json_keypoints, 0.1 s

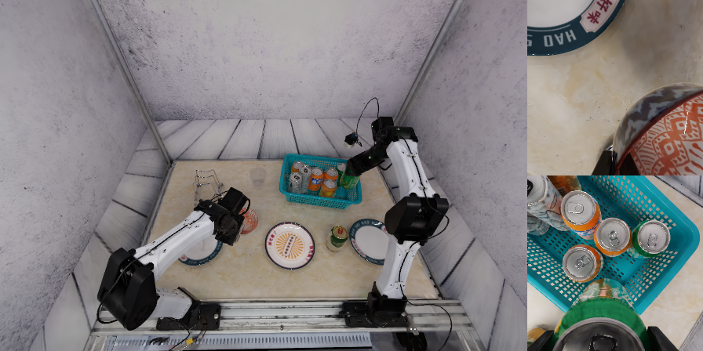R 458 -303 240, 35 21 -92, 50 -87 -1, 66. L 247 159 127, 27 -13 -96, 87 -39 30, 5. Camera -139 55 875, 67 0 -75, -1 -100 -1
{"right": {"points": [416.1, -328.1, 350.0, 436.1, -266.2, 240.4, 479.1, -340.4, 239.9]}, "left": {"points": [214.9, 174.0, 241.6, 257.6, 153.7, 130.7, 236.0, 163.3, 123.4]}}

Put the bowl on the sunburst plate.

{"right": {"points": [417.0, -328.3, 347.3, 439.4, -271.6, 237.7, 476.2, -334.9, 236.9]}, "left": {"points": [215.4, 173.8, 239.7, 256.4, 155.1, 128.0, 239.0, 162.9, 122.1]}}
